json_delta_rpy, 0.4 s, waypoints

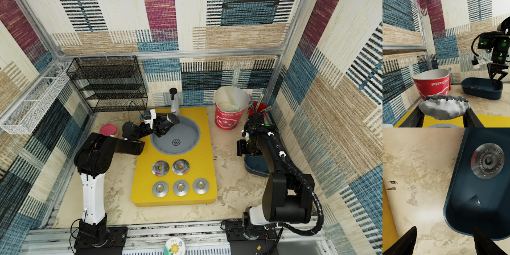R 289 -336 132, 25 -5 -97, -11 -99 3, 71. L 425 9 237, 20 -94 27, -96 -25 -16, 45. Camera -147 -75 853, 64 -1 -77, -4 -100 -2

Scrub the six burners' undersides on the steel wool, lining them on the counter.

{"right": {"position": {"x": 80.8, "y": -88.4, "z": -22.3}, "rotation": {"roll": 1.1, "pitch": -1.3, "yaw": -13.9}}, "left": {"position": {"x": 0.2, "y": 0.1, "z": 0.1}, "grip": 0.44}}
